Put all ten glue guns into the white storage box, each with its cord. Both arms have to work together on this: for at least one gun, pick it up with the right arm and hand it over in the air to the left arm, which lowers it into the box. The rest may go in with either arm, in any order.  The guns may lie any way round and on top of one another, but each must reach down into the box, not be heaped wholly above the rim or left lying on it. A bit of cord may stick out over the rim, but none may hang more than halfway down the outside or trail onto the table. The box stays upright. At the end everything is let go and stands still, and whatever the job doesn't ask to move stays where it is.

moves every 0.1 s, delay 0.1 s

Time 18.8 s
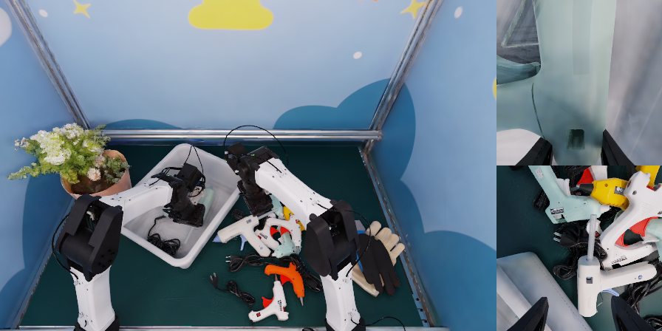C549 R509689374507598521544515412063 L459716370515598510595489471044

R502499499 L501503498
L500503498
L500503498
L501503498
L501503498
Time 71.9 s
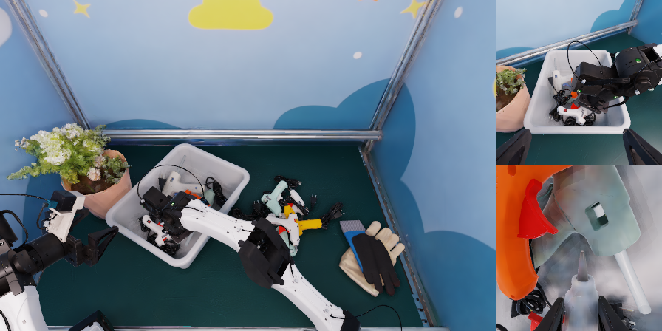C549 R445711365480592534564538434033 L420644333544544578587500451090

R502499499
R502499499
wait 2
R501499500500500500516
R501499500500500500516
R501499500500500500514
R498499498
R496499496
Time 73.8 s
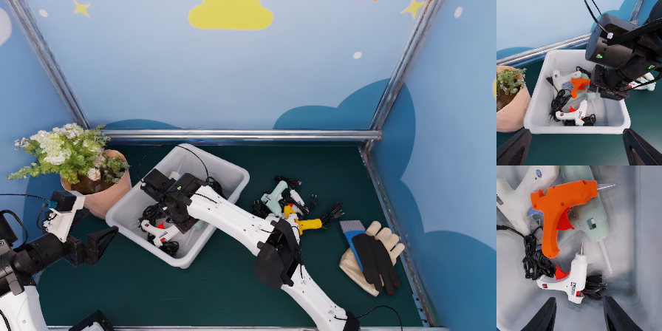C549 R456686361482593531575534443048 L420644333544544578587500451090

R547463491498486496500
R530473490498488498500
R529483490498488498500
R531488492497488498500
R539490491497487497500
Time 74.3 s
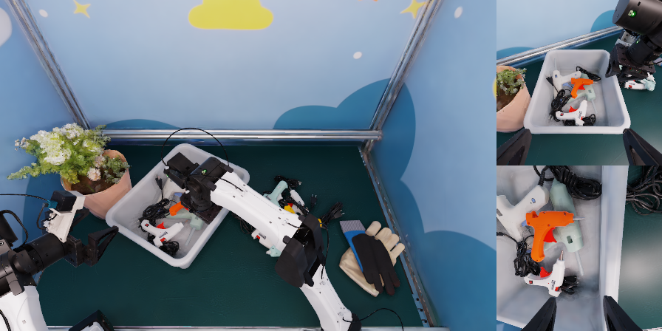C549 R472680360487596526583524450048 L420644333544544578587500451090

R527484496499490501500
R527482496500489502500
R529485495500488502500
R537489493499486501500
R525487496501489503500
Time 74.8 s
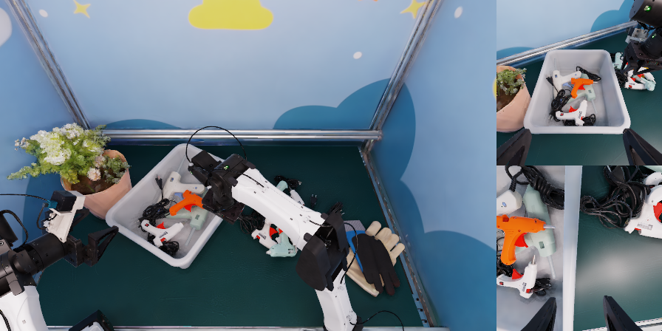C549 R488679359491597520589517458048 L420644333544544578587500451090

R525486498502489503500
R526488498502488503500
R534491495500486501500
R525490497501489503500
R525491497501488503500
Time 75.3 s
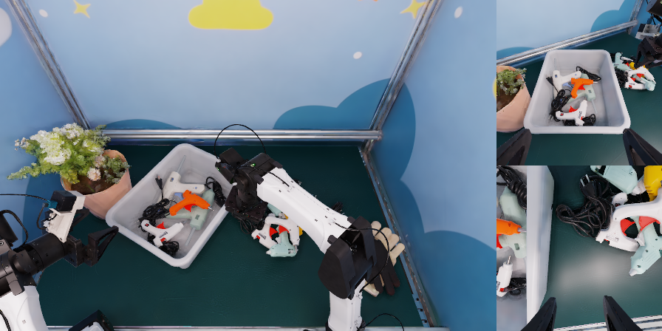C549 R503678359492598519593514465048 L420644333544544578587500451090

R527495496501487502500
R533498495500486501500
R524495497501489502500
R523497498502488502500
R525502497502487502500
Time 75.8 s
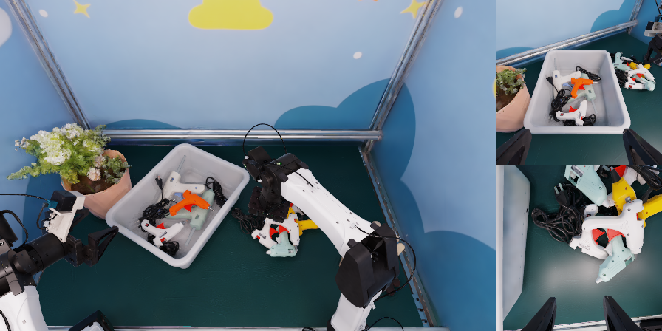C549 R517680358493598516596511474048 L420644333544544578587500451090

R532507495501486501500
R522502499502489502500
R520503500502488502500
R520507501503487502500
R526512498502487502500
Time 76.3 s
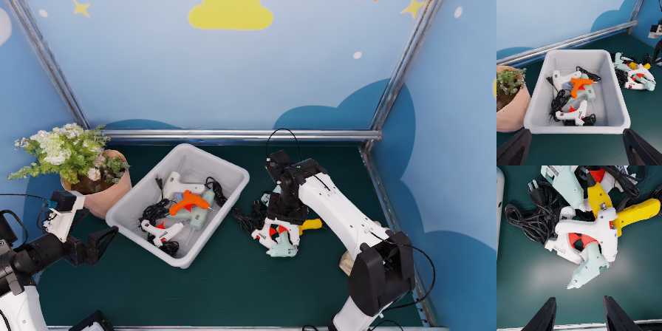C549 R529685356496599513599506485048 L420644333544544578587500451090

R520507500502489502500
R513504502504489503500
R509504503504489503500
R509506501503490503500
R508503502503492503500
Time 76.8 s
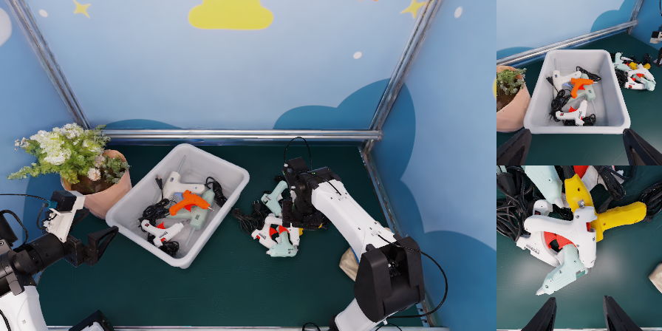C549 R539691355497599510600503493048 L420644333544544578587500451090

R505501503504493503500
R502499502504493503500
R502499502504494504500
R502499502504495504500
R502499502503496503500
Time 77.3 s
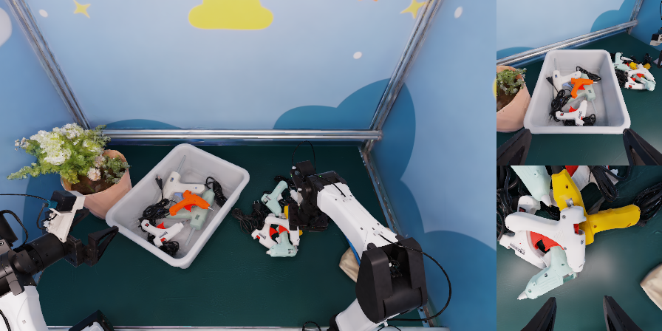C549 R544694356498599510600502498048 L420644333544544578587500451090

R501498502503496503500
R499497502503496503500
R497497501503497504500
R495495501503497504500
R495494501503498504500
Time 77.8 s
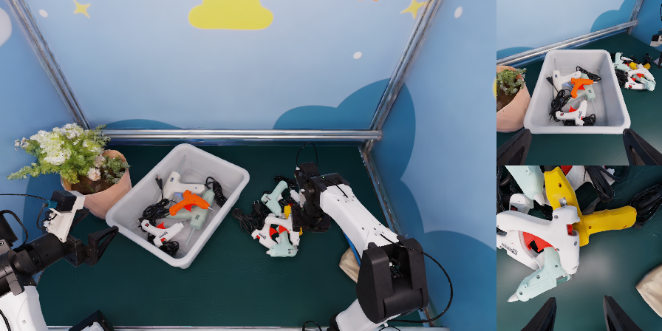C549 R545695356498599510600502500048 L420644333544544578587500451090

R495494501503498504500
R495494501503498504500
R496495501503499503500
R497497501502499503500
R498499500
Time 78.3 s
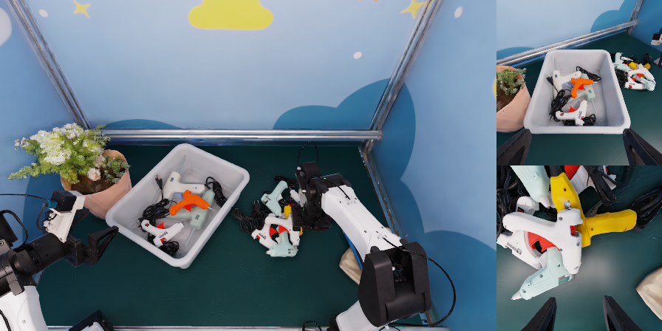C549 R544694356496599513600504502048 L420644333544544578587500451090

hold
hold
hold
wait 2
R497515500
R495530501
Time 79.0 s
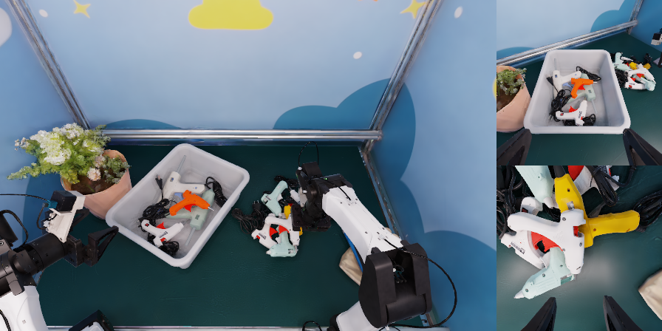C549 R544694356494599514600505502048 L420644333544544578587500451090

R494535502
R493533507
R492529511
R492526510
R494523509
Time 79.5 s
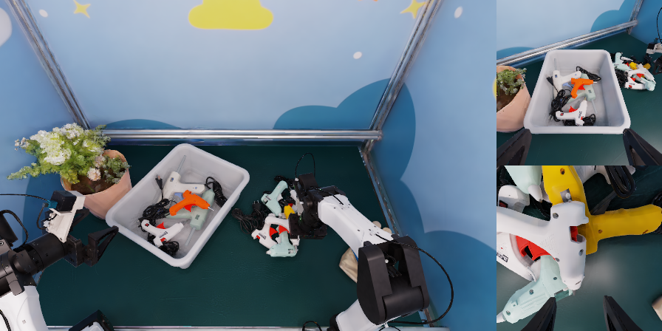C549 R543706355494599513600505502048 L420644333544544578587500451090

R495520508
R496518506501500499500
R496516504
R496514504
R497514505
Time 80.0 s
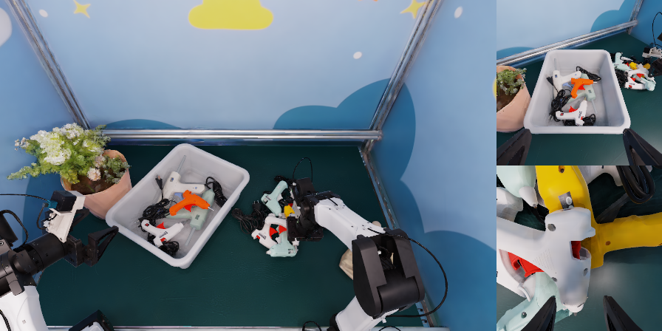C549 R542711357494599515600506503048 L420644333544544578587500451090

R497514505
R497513504
R497511504
R498508502
R498507501
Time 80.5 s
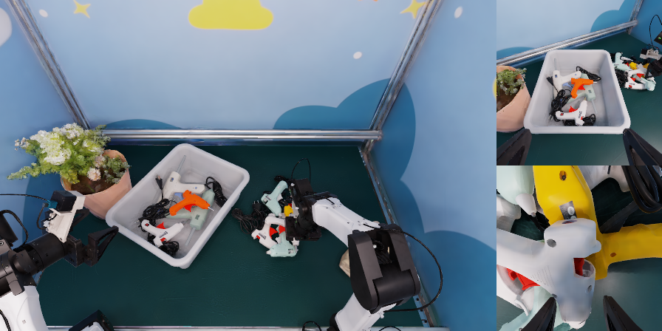C549 R542714359493599515600506503048 L420644333544544578587500451090

R498506501
R498506500
R498506500
R499505500
R499502501
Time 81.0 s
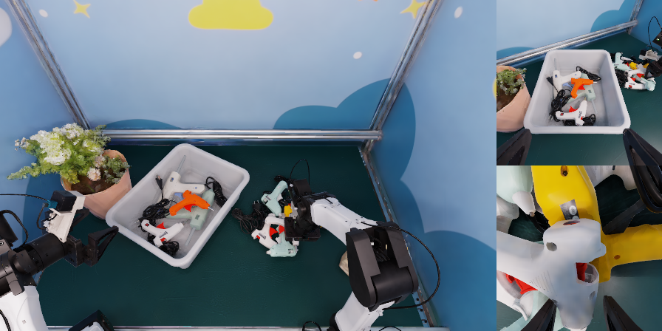C549 R541715359494599514600506503048 L420644333544544578587500451090

hold
R500501501500500499460
R500501501499500499460
R501499501500500499467
R502499501500501499467
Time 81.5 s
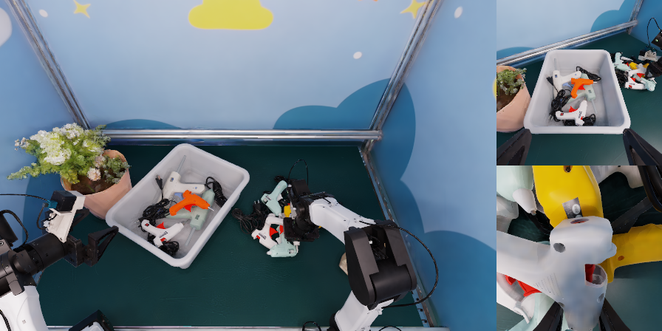C549 R541715359494599513600505503034 L420644333544544578587500451090

R502499501500501500467
R501499501
R501499501
R501499501
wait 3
R500476501
R500453501
R496433501502504502490
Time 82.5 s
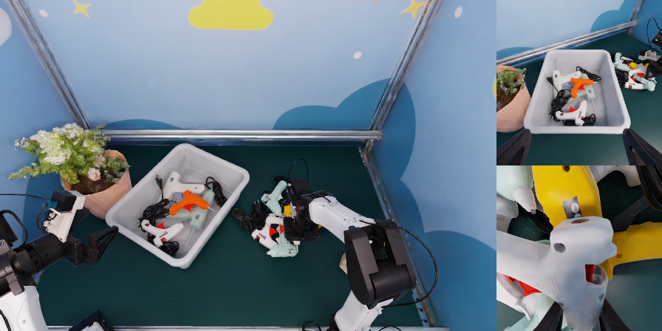C549 R541713359495599512600505502034 L420644333544544578587500451090

R493422499503507504490
R489419495503512506490
R486423489500514508490
R475433485498516509490
R466439483497517509490
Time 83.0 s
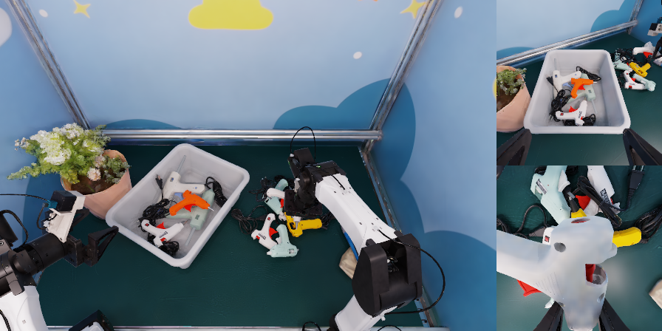C549 R537681364492598520599511487034 L420644333544544578587500451090

R458457484497515509490
R456475486496514508490
R457489488495514507490
R470495491496511506490
R468495495499511507490
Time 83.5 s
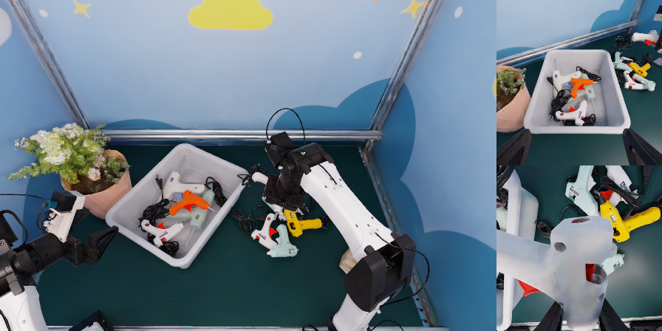C549 R520670361488597520594518471034 L420644333544544578587500451090

R465496497500512507490
R455496500502512507490
R464497501502509506490
R466498503503510506490
R465497505504511506490
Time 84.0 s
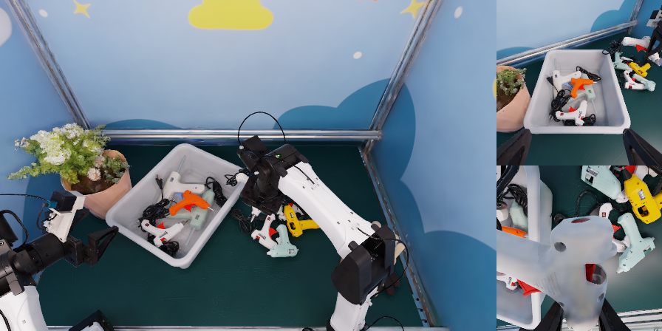C549 R507671359485597519589522459034 L420644333544544578587500451090

R457496507505512507490
R463496505505508506490
R464497505505509506490
R464497506505511506490
R456496507505512507490
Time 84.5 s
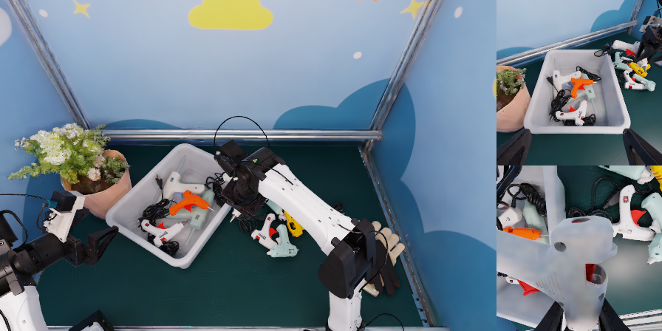C549 R493672360483596523582526449034 L420644333544544578587500451090

R465497505505509506490
R465499505504510506490
R465500505504511506490
R457500507505512506490
R467500504504509505490
